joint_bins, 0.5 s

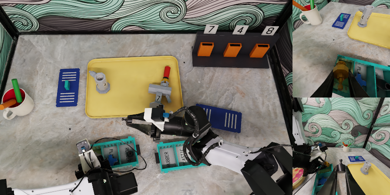R joints 37 97 36 62 -46 -5, 254 42 213, 11 99 1, 99 -11 11, 19. L joints -71 83 37 -54 -50 -99, 177 179 79, 70 33 -64, 41 -91 -3, 33. Camera 3 2 901, 43 -1 -90, 0 -100 0

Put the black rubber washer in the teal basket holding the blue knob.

128 128 128 128 128 128 1 127 135 120 144 128 126 0
